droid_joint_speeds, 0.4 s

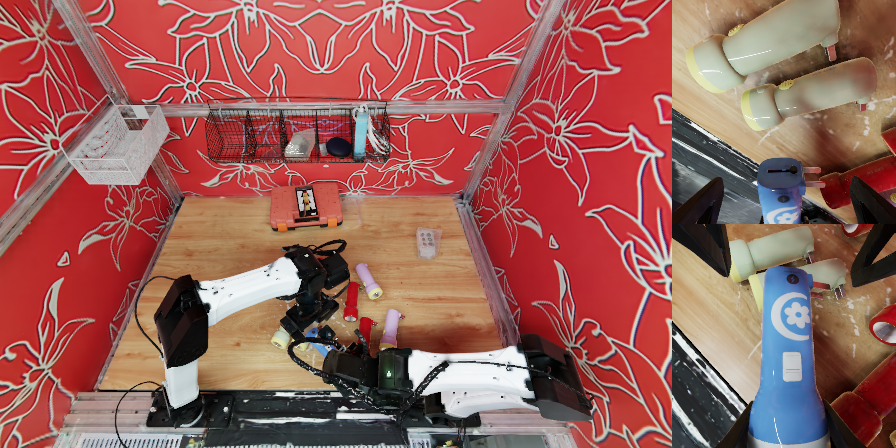R joints 83 62 32 -32 23 33, 93 -62 86, 42 40 -81, 70 -72 1, 46. L joints -56 112 92 -76 8 -99, 172 6 104, -18 0 -98, 68 -72 -12, 90. Camera -127 -66 882, 64 1 -77, 0 -100 -1

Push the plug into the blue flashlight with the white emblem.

[0.00, 0.01, 0.00, 0.00, 0.00, 0.00, 0.70, -0.04, 0.01, -0.07, 0.09, 0.00, -0.04, 0.03]
